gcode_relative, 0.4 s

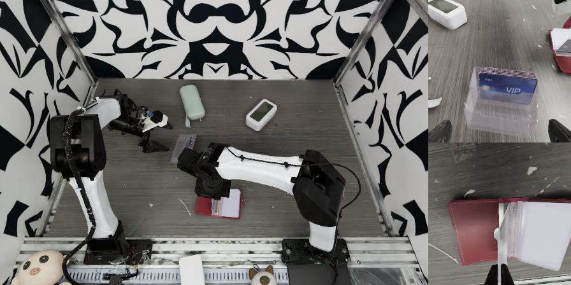R 165 12 72, 0 -2 -100, -13 -99 2, 3. L 367 177 98, -5 -86 -51, -100 5 1, 90. Camera -93 18 839, 51 -1 -86, 0 -100 1

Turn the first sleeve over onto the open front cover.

T1 G91 G1 X2.6 Y18.9 Z6.2 A-0.1 B0.3 C-0.5 S25.7
T2 G91 G1 X0.0 Y0.0 Z0.0 A0.0 B0.0 C0.0 S29.6
